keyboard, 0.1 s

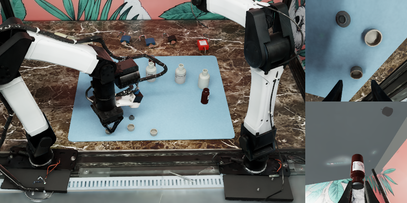R 95 252 918, -28 -93 23, 9 21 97, 19. L -134 819 693, -2 100 -1, 50 0 -87, 45. Camera 862, 0 72 69, 100 0 0

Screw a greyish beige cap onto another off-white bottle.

R> a1 f2 w3 k1 x19
